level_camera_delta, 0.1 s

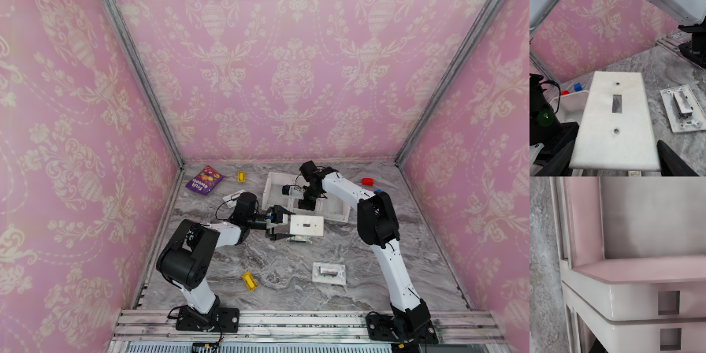R 133 865 566, -30 95 7, 24 0 97, 11. L 75 739 411, 98 19 0, -7 35 -93, 71. Camera 897, -2 76 65, 100 3 0

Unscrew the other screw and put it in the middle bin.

R504473501504500502499 L508461489515505488478
